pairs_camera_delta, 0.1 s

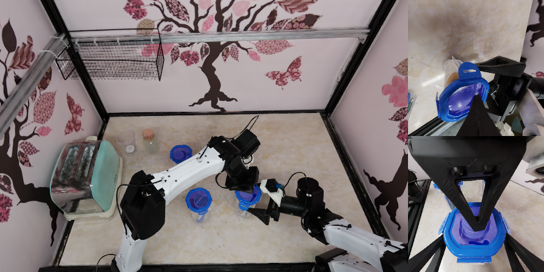R 171 211 805, -86 -7 50, 40 -71 58, 91. L 157 180 784, 49 63 60, 84 -15 -52, 0. Camera 882, -2 -64 -77

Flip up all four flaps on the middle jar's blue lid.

R: position x=+0 y=+2 z=+1 rotation rx=-0.7 ry=+0.3 rz=+0.1 grip=+1 | L: position x=-6 y=+7 z=+7 rotation rx=-0.5 ry=-2.2 rz=+1.3
